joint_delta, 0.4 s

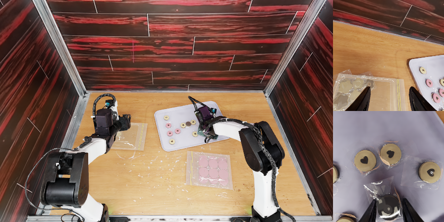R joints 24 119 76 -24 20 39, 437 -166 17, 46 -17 -87, -32 -95 1, 34. L joints -2 90 45 17 10 -15, 444 258 139, 85 -21 -48, -6 -95 31, 53. Camera -126 52 899, 63 0 -78, 0 -100 0

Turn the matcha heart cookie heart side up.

R501501500505500496490 L500500500500500500501
